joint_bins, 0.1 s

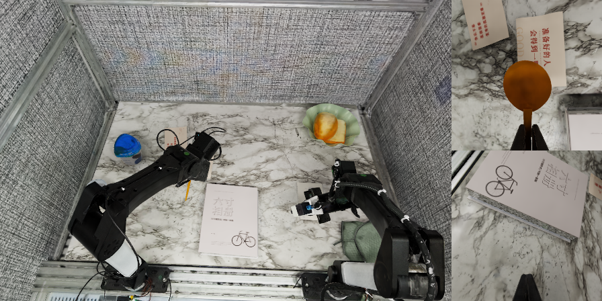R joints 0 78 44 -58 -48 -114, 200 -184 110, 0 74 -68, 92 26 29, 0. L joints -34 93 68 -46 -22 -22, 330 155 127, 47 13 -87, -10 -98 -20, 6. Camera -132 24 933, 56 2 -83, 4 -100 0

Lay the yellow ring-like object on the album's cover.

128 128 128 128 128 128 0 121 128 129 124 126 119 4
